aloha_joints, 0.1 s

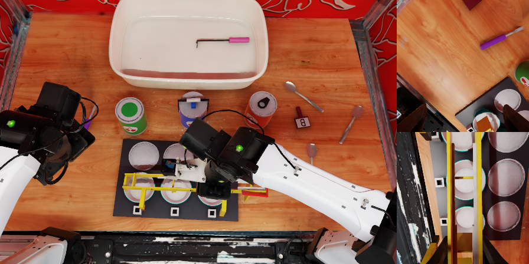R joints 57 93 76 -64 -8 -28, 156 -19 128, -2 23 -97, 100 -8 -4, 36. L joints -11 69 64 -78 -13 -60, 206 300 165, 16 20 -97, 76 -65 0, 87. Camera -12 18 860, 38 -3 -93, 1 -100 3
[-0.198, 1.206, 1.126, -1.367, -0.230, -1.046, 0.99, 1.003, 1.615, 1.330, -1.113, -0.142, -0.487, 0.41]

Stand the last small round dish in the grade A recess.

[-0.195, 1.201, 1.122, -1.365, -0.232, -1.046, 1.00, 1.024, 1.653, 1.356, -1.068, -0.138, -0.507, 0.00]
